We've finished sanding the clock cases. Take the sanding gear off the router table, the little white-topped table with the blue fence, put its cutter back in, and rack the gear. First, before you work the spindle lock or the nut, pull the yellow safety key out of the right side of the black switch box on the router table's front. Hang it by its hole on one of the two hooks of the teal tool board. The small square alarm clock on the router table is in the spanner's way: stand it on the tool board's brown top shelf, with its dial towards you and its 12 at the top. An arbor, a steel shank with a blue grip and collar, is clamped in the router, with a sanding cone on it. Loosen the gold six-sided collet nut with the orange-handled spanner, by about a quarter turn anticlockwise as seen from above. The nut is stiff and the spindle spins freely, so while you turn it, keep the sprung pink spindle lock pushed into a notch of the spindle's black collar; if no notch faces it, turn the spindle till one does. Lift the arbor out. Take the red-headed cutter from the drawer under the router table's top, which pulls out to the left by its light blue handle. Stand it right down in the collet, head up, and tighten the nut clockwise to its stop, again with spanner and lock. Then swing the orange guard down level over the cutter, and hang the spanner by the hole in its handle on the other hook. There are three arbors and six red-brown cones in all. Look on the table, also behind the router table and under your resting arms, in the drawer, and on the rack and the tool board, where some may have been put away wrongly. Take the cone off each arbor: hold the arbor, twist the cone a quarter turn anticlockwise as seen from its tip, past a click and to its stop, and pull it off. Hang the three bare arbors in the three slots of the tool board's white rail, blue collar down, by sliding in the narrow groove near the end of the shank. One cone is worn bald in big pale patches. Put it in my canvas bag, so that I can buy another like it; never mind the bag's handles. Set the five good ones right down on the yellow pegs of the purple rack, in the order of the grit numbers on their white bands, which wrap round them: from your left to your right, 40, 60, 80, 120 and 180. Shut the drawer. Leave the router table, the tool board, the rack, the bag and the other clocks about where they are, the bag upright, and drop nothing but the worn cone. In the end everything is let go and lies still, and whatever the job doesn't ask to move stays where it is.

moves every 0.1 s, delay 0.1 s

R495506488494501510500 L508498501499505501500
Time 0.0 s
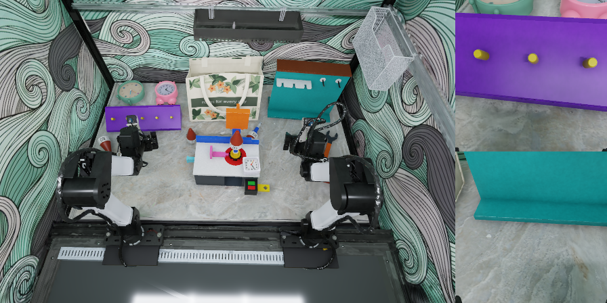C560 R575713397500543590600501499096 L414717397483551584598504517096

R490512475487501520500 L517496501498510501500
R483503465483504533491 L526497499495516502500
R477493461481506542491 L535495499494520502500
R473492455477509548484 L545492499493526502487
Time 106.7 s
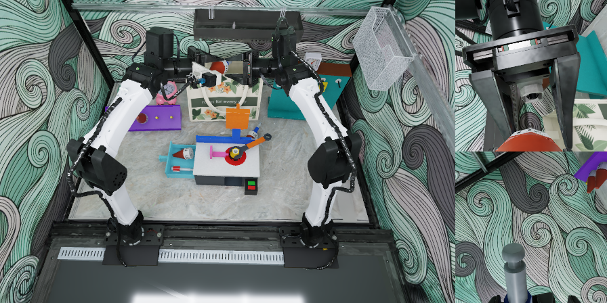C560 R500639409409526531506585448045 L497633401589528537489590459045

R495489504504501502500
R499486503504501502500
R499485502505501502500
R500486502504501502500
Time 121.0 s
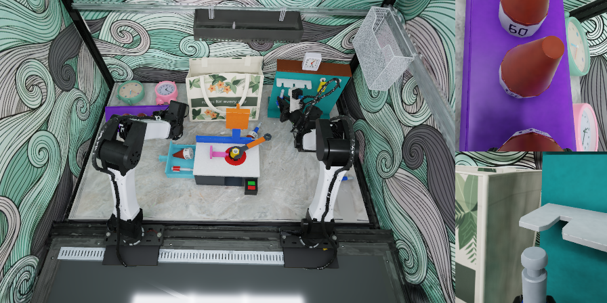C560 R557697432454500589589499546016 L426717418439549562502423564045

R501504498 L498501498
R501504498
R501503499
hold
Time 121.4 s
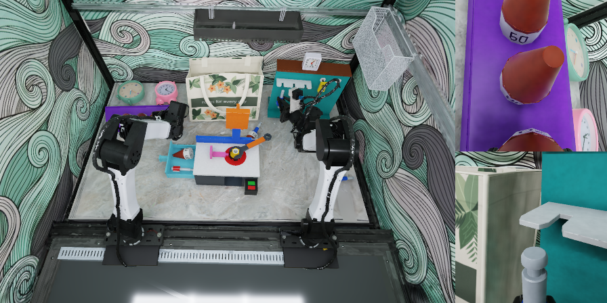C560 R557698432454500589589500546016 L425717417437548561502423563045

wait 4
R500497501 L501502500
R500492503500501500490 L501503501
R500490505501502500490 L502503502
R501487506 L502503503
R501485508502503500490 L502501504
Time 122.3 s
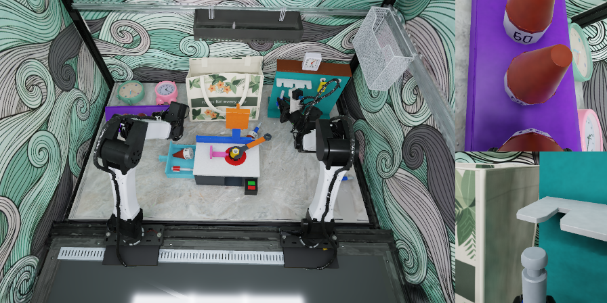C560 R557699432455502589589501545016 L425719417436548560502424564045

R500485509502502500490 L502500505501501499490
R499485510502502500490 L502499505
R498486510 L502499506
R497488508 L502499506
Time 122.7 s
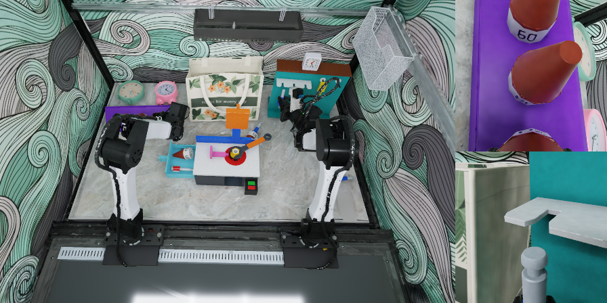C560 R558698433457502590590502543016 L425720417436549560503424565045

R497489506 L502498506
R497490505 L502496506
R497490504 L502496506
R497490505 L502495506
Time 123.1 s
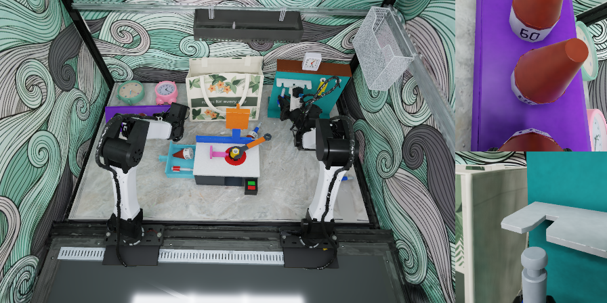C560 R558698434457502590590501543016 L425720417436549559503424565045

R497491504 L502496505
R499493502 L501498503
R500496500 L501499502
R500498500
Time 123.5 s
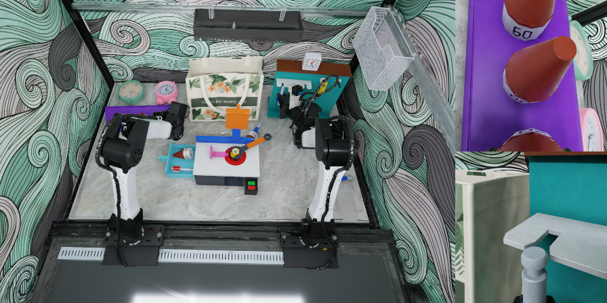C560 R557696435457501590590501543016 L425719418437548561502423564045

R500497500
R500497500
R500497500
R500497500
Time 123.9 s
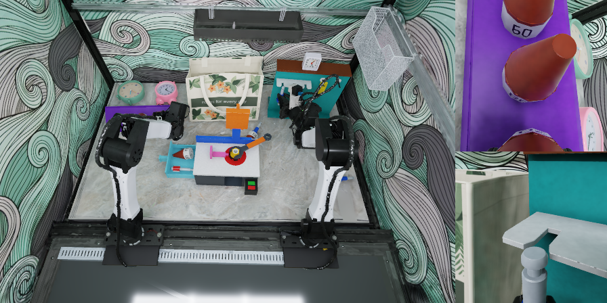C560 R557696435457501590590501543016 L425720419437549561503423564045

R500497500
R500497500
R500497500
R500497500
R500497500
R500498500
R500498499
R500498499
R500498499
R500498499
R500498499
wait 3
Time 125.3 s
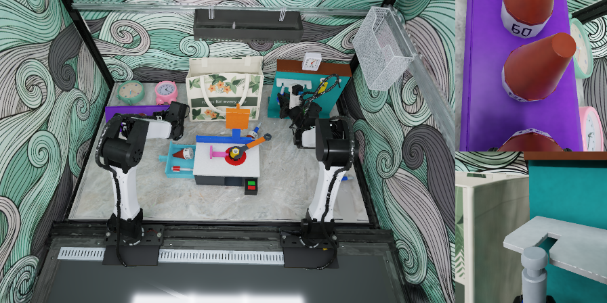C560 R557695435457501590590501543016 L425719419437549561502423564045

hold
L500501500
L500503501
L501504502499500499490
L501506504
L501509504
L500513503
L500515503
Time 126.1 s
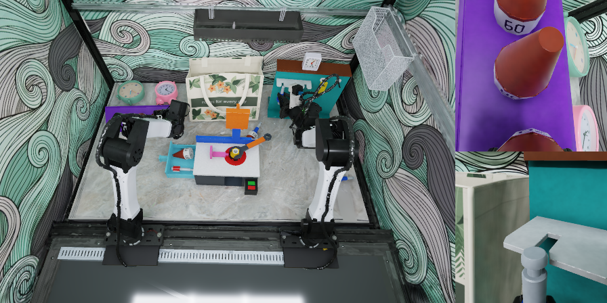C560 R557695435457501590590501543016 L426719420438548561502423563045

L500513504499500499490
L501510505
L502508505500501498490
L503508505
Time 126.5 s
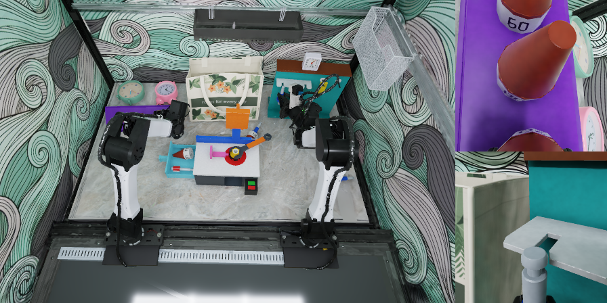C560 R557695435457501590590501543016 L425720421437549561502423564045

L504508507501501498490
L504508508
L505506508502502498490
L505504508503502498490
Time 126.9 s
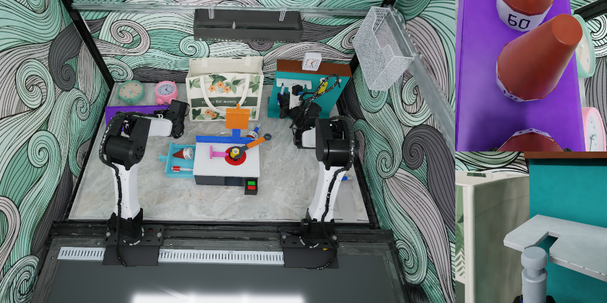C560 R557696435457501590590501543016 L425721422437549560502423564045

L506503509503502497490
L506503510503502497490
L506502511504502497490
L506504509501502497490
L505506506499501498490
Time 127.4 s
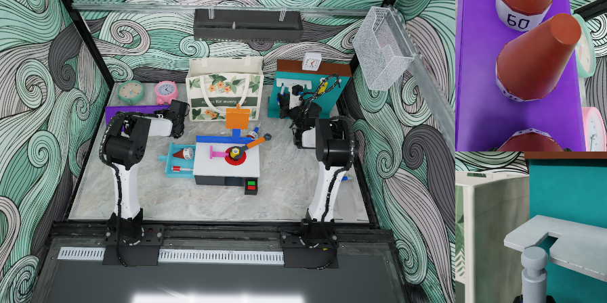C560 R557696435457501590590501543016 L425721422437549560502424564045

L504508504494500498490
L503509501490499498490
L503509500486499499490
L502510498485498499490
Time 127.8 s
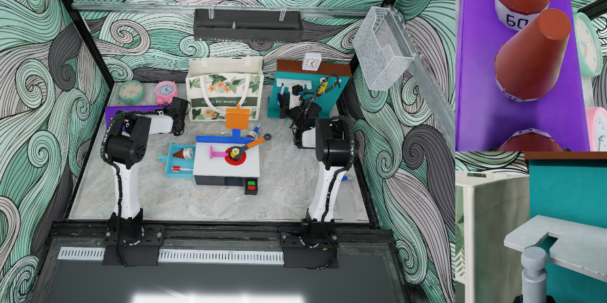C560 R557696435457501590590501543016 L425722422436553556503429570045

L502510499485498500490
L502510499485498500490
L503511500489499500490
L503510500493499499490
